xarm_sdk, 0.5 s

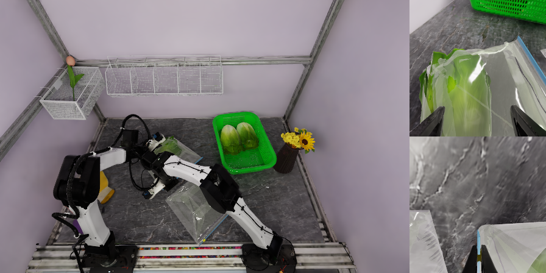R 284 113 36, 11 10 -99, 72 68 15, 7. L 441 148 86, 43 -67 -61, -86 -51 -4, 76. Camera -127 -65 894, 63 0 -77, -1 -100 -1
right.set_servo_cartesian([284.1, 112.7, 35.5, 171.6, 0.4, 133.6])
right.set_gripper_position(62)
left.set_servo_cartesian([440.9, 148.4, 86.2, -176.2, -52.4, -62.3])
left.set_gripper_position(701)

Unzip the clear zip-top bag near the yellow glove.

right.set_servo_cartesian([327.2, 69.6, 38.6, 170.9, 0.4, 133.7])
right.set_gripper_position(32)
left.set_servo_cartesian([432.2, 151.2, 73.5, -180.2, -49.8, -58.1])
left.set_gripper_position(702)
